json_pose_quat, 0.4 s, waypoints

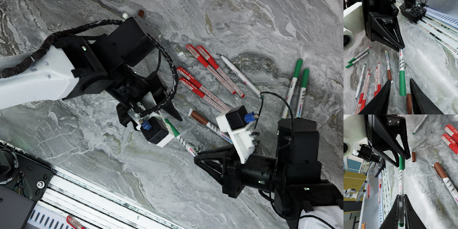R 179 -59 77, -16 85 -50, 64 -30 -71, 9. L 215 28 79, -18 -77 -61, -87 42 -27, 37. Camera 145 -10 746, 13 6 -99, 41 -91 0
{"right": {"position": [0.179, -0.059, 0.077], "rotation": [0.489, -0.798, -0.335, -0.108], "gripper": 0.009}, "left": {"position": [0.215, 0.028, 0.079], "rotation": [0.291, 0.428, -0.790, 0.329], "gripper": 0.037}}

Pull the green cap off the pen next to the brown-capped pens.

{"right": {"position": [0.178, -0.060, 0.075], "rotation": [0.486, -0.801, -0.332, -0.106], "gripper": 0.000}, "left": {"position": [0.210, 0.028, 0.074], "rotation": [0.295, 0.429, -0.789, 0.324], "gripper": 0.038}}
